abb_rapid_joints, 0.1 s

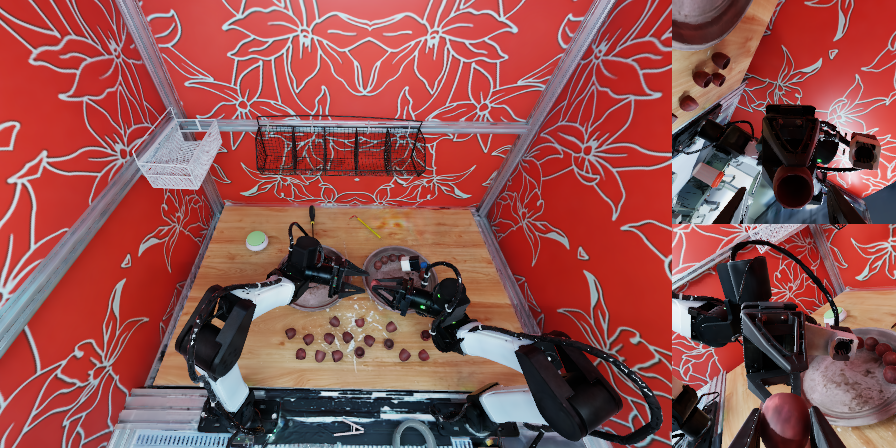R joints 23 81 23 59 -46 30, 275 -54 196, 36 93 0, 81 -31 -50, 29. L joints -25 100 54 23 69 -100, 290 -14 188, -12 -98 -13, 51 -17 85, 52. Camera -92 60 861, 66 0 -75, 1 -100 1
T_ROB_R: MoveAbsJ [23.3,81.4,23.3,58.7,-45.9,29.9], vmax, fine, tool0;
T_ROB_R: g_MoveTo 29.1;
T_ROB_L: MoveAbsJ [-25.1,100.1,54.2,23.4,69.4,-100.4], vmax, fine, tool0;
T_ROB_L: g_MoveTo 51.6;

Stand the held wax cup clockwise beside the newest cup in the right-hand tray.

T_ROB_R: MoveAbsJ [22.4,74.1,23.7,45.6,-43.8,28.4], vmax, fine, tool0;
T_ROB_R: g_MoveTo 24.0;
T_ROB_L: MoveAbsJ [-23.7,97.6,58.8,5.7,69.6,-85.9], vmax, fine, tool0;
T_ROB_L: g_MoveTo 52.5;
